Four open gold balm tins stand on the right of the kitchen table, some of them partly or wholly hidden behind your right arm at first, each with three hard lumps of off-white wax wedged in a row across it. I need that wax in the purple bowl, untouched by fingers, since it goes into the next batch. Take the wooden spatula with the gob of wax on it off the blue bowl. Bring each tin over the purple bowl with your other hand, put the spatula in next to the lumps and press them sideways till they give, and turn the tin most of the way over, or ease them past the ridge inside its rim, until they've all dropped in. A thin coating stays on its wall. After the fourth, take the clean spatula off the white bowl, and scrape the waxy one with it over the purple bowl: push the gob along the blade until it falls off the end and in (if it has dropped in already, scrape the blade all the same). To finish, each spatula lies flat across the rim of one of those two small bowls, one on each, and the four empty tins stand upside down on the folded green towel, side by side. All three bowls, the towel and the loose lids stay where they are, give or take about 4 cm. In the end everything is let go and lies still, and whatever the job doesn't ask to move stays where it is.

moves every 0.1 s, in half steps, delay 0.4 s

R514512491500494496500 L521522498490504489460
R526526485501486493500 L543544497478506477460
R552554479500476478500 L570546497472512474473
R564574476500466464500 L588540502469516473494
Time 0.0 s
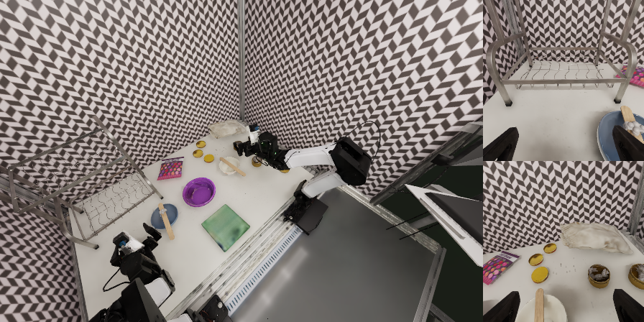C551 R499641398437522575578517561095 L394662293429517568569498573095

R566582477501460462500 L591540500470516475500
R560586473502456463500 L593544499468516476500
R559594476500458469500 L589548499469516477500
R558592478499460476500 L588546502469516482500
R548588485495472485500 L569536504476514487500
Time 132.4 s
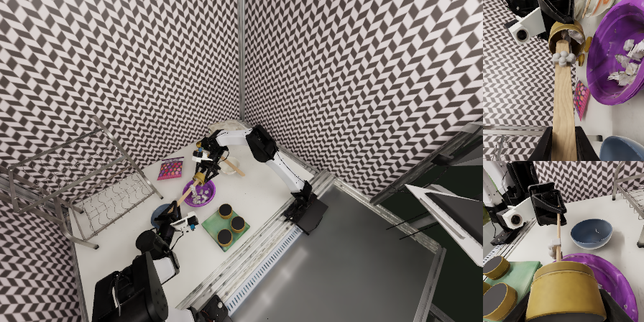C551 R450660352454528416419527553062 L430658323504509600519598491019

L503472525500498504490
L508490525495500503490
L510506520488502503490
R498500496 L509514509473506509490
R499500494 L507516501460510513490
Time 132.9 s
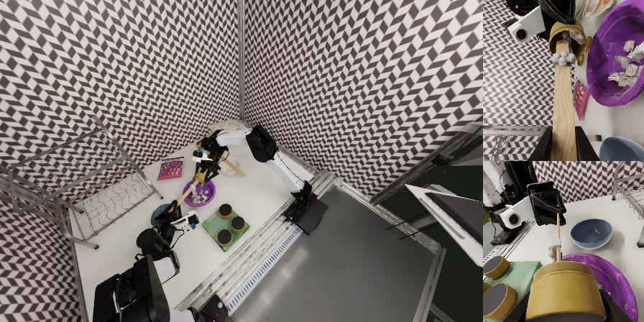C551 R450660352454528416420527553062 L431658324503510599520597489019

R498494492 L507506501453510518490
R500494491 L508504498452512521490
R500494491 L507494505459510520490
R500494491 L506484508464510522490
R500494491 L506492508477508516490
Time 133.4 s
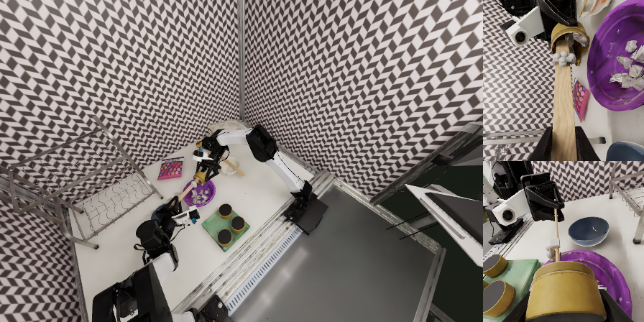C551 R450661354453528416420527554062 L431655327503518598515597482019

R500494491 L507498505487506511490
R502494490 L510504502495504507490
R500494491 L509504500495502504490
R500494491 L507504501495502504490
R500492491 L507504501495502504490
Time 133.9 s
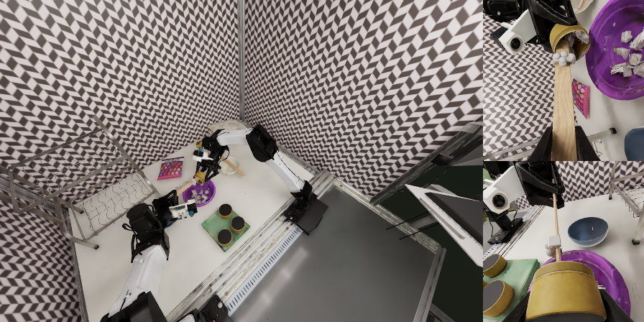C551 R450661354453528417420526554062 L430649329505533594504594467019

R500492491 L509504500495504504490
R501492493 L509504500495504504490
R501492493 L509504500495504504490
R499490494 L507502501
R499490494 L505504502
R499490494 L504504500
R499490494 L504506500
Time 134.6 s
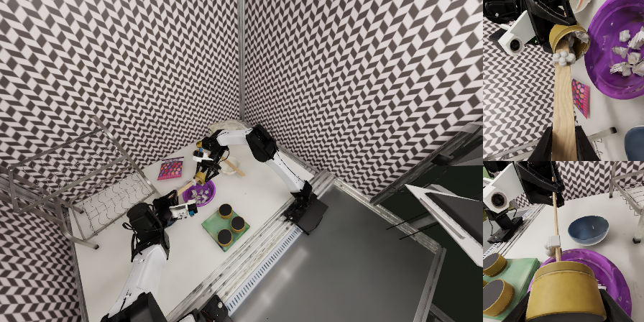C551 R450662354453529417420526554062 L431649329504534594502594466019

R500490496 L504506500
R500490496 L504506500
R500490500 L503504501
R500490500 L503504501
R498490501 L503504501
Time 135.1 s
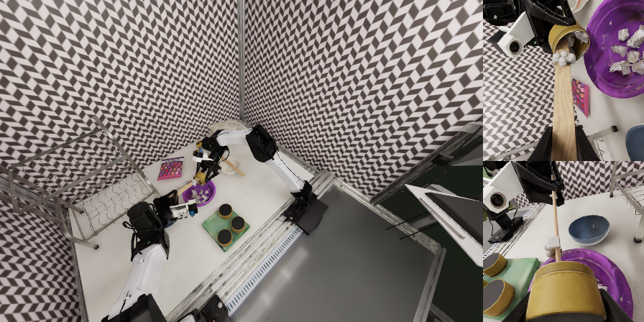C551 R450662354453529417420527554062 L431649329504535594500594465019

R498490501
R498490501 L503504501
R498490501 L503504501
R498490501
R498490501 L503504501
R498492501 L503504501
R498492501 L503504501
R498494501 L502506499
R498494501 L502506499
R498494501 L502506499
R498496501 L504506498
R498496501 L502506499
R498496501 L504506498
R498496501 L504508498
R498496501 L504508498
L504508498
L504508498
L504508498
L504508498
L504508498
L504510498
R501508506 L500510500501500497490
R503518510506500495490 L502514499
R503518510506500495490 L502520499
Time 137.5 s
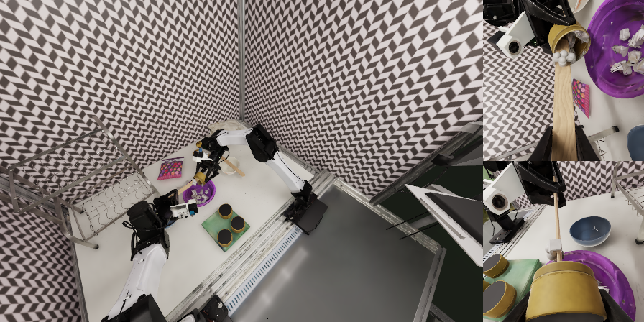C551 R450661353453527416420527553062 L431649330504535594499594465019

R502518508506500495490 L501522497
R502520508506500495490 L503520496
R503520505505500496490 L503520496
R503518505 L502518495496500495490
R502518504 L502518495496500495490
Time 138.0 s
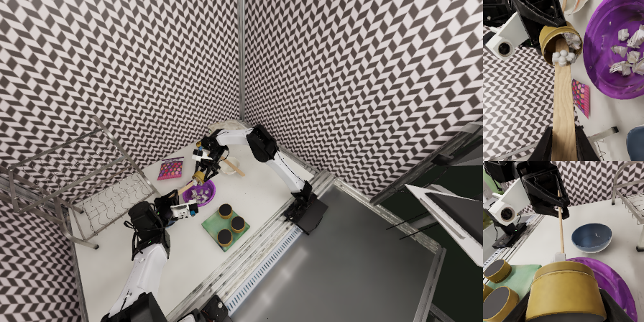C551 R450658352453525415419527553062 L431649330504535594499594465019

R502516504 L502516495496500495490
R500516504 L502516495496500495490
R500514504 L502516495
R500514504 L502514495
R500512504 L502512495
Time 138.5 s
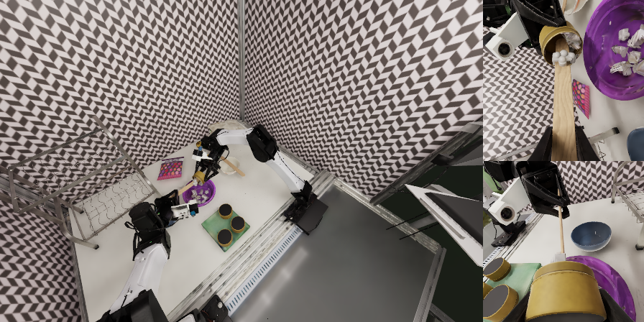C551 R450659353453527416419526553062 L431650330504534594499594466019

R500508504 L502508495
R500506504 L501504497
R498504505
R498502505 L496496500
R500502504 L496496500
